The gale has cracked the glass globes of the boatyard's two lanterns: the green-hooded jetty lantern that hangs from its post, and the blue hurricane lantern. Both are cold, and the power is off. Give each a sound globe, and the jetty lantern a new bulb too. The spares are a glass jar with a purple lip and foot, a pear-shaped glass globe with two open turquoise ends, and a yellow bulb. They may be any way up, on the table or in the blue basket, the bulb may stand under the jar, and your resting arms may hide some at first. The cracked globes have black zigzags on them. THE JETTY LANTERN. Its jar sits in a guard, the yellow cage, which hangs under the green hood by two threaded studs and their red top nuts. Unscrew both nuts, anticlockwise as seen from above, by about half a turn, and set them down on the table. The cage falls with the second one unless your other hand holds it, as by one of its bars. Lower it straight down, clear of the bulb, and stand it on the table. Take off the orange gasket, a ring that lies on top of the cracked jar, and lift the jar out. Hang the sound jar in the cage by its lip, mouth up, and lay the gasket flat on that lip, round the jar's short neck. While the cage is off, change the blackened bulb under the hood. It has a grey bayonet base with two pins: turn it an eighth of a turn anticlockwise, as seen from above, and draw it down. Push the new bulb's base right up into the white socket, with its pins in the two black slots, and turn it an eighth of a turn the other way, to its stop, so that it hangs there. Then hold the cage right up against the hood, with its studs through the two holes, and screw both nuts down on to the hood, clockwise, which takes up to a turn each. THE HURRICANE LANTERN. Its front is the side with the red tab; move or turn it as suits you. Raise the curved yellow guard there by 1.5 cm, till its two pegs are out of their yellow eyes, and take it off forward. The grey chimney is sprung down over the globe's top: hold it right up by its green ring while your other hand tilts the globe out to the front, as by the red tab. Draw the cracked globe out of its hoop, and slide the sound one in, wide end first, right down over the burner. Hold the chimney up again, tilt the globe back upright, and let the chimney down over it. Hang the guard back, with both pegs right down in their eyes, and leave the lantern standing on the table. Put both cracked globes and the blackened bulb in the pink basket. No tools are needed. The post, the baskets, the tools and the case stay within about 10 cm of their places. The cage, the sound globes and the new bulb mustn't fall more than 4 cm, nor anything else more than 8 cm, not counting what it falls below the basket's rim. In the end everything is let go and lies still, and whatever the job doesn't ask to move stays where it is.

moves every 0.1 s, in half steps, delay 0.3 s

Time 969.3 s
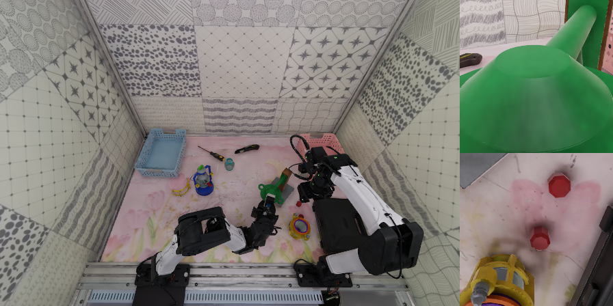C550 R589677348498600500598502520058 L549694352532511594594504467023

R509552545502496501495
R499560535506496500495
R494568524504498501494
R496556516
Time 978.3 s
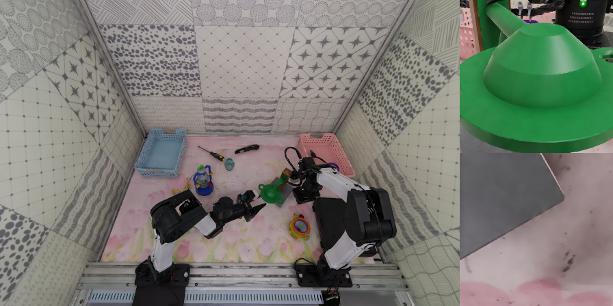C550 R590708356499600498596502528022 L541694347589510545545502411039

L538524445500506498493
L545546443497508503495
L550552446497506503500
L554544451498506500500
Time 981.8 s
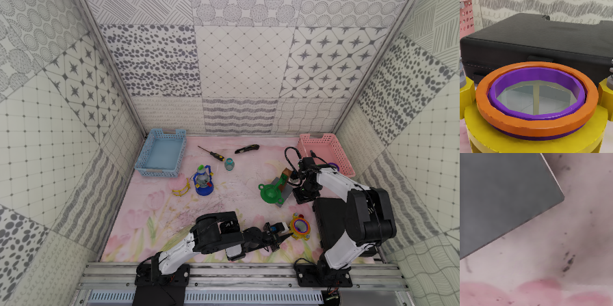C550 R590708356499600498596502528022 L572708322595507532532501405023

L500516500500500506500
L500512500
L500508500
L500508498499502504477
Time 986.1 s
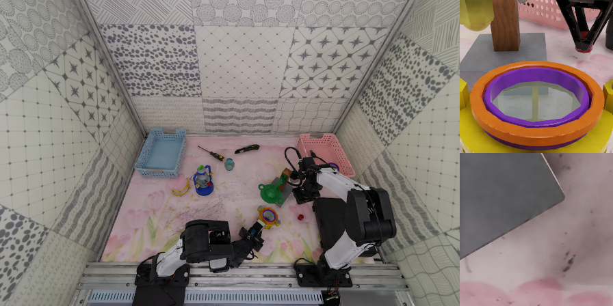C550 R590708356499600498596502528022 L542708329563514576576505436004

L506486500500502494496
L506488499
L506492499
L506492499
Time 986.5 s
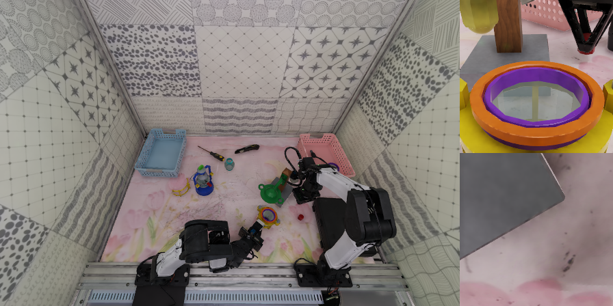C550 R590708356499600498596502528022 L542707330563514576577505436004

L506492499
L506492499
L504492499
L504492501
L504492501
L504492501
L502494500
L500494500
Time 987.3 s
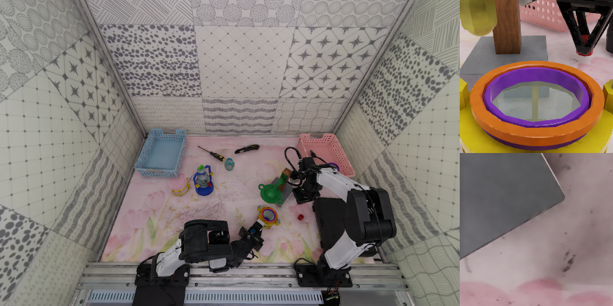C550 R590708356499600498596502528022 L542707329564514576576504435004

L500494500
L500494502
L500496500
L500496500
L500494500
L500494502
L500494500
L500496500
L500496500
L502496508499502496496
L503498514
L504500524
L505500534
L504502540
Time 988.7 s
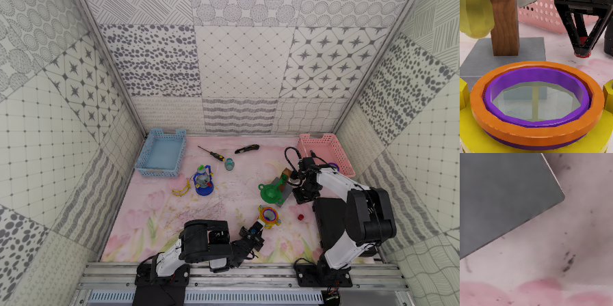C550 R590708356499600498596502528022 L543707330564514575576504435004

L506506540
L506512538499504502496
L506520538500504506496
L503518536500504508496
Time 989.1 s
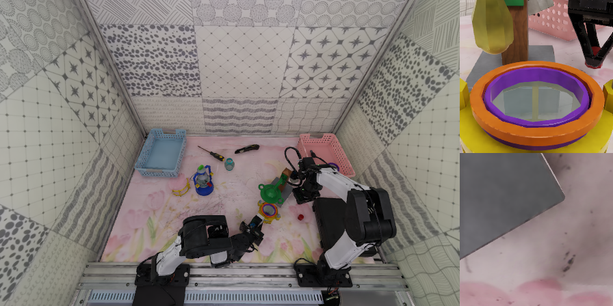C550 R590708356499600498596502528022 L543705336564512576577501436004

L503516534498502509496
L500502525501502510496
L502488514501502510496
L503476503501502510496
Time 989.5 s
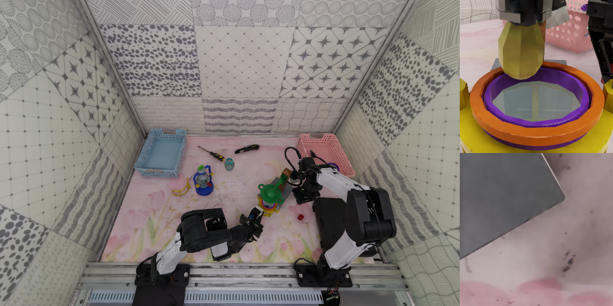C550 R590708356499600498596502528022 L543703343563510577577499436004

L502474500501502510496
L502504500498502515496
L500512500497502513496
L500512500497500511496
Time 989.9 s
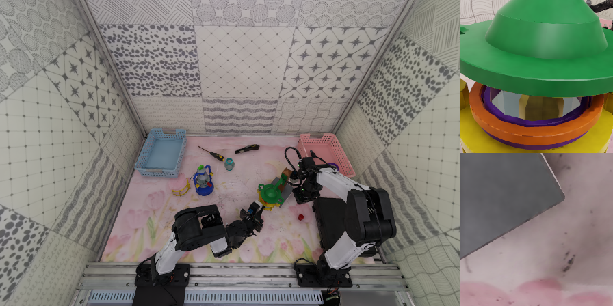C550 R590708356499600498596502528022 L544696345564506577577498436004

L498512500497500511496
L498512500497500511496
L498514500496500509496
L498514500498500509496
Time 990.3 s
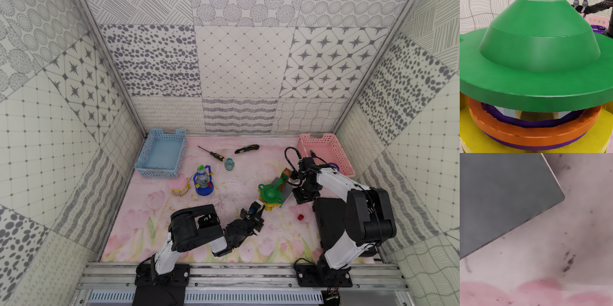C550 R590708356499600498596502528022 L544696345564507577577499436004

L498514500498500507496
L498514500498500507496
L498514500498500507496
L498514500498500507496
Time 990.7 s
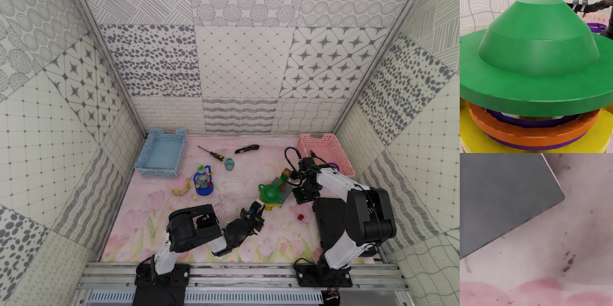C550 R590708356499600498596502528022 L544696345564508576577500436004

L500514500
L500514500
L500510500
L500506500
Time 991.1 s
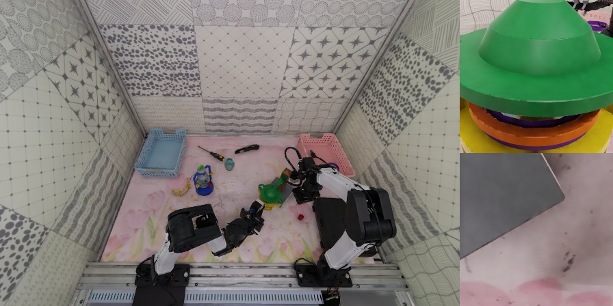C550 R590708356499600498596502528022 L543696345564509576577500436004

L500504500
hold
hold
hold
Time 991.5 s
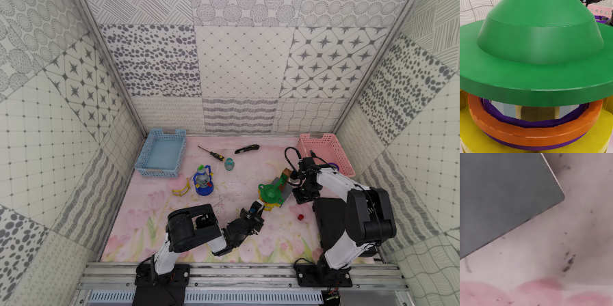C550 R590708356499600498596502528022 L543697345564511576577501436004

L503498497
L505496495
L505496495
L505494497
L503490497
L503488497500500500496
L503482497
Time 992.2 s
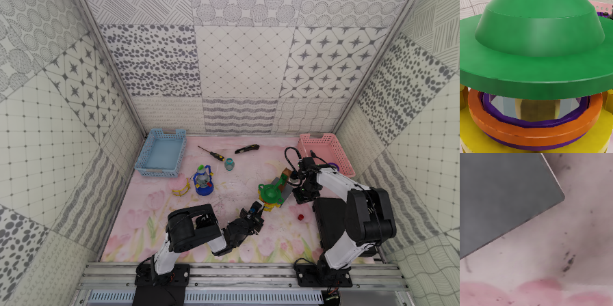C550 R590708356499600498596502528022 L543698345564512576577502436004

L503476497
L504468499
L504464499503500495496
L504472499
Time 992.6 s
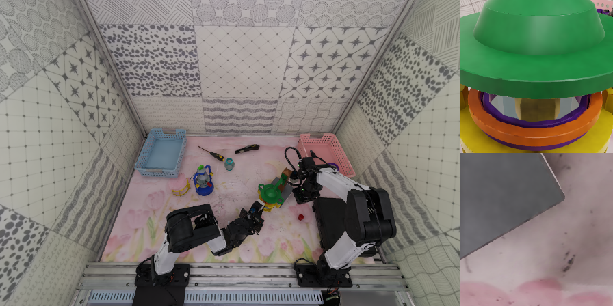C550 R590708356499600498596502528022 L543697345563513576577502436004

L504480499
L504484499
L504484499
L504484499
